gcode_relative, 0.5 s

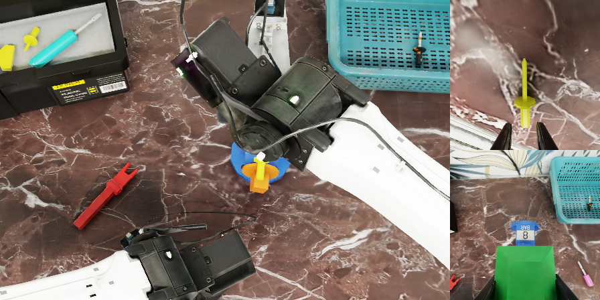R 364 -46 266, 69 -9 -72, -10 -99 3, 50. L 120 67 41, 1 -2 -100, 63 -78 2, 27. Camera 7 -2 857, 41 1 -91, 0 -100 -1

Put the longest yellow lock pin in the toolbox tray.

T1 G91 G1 X0.4 Y-0.5 Z-0.1 A0.0 B0.0 C0.0 S7.5
T2 G91 G1 X-0.2 Y-0.3 Z-12.3 A0.0 B0.0 C0.0 S27.7
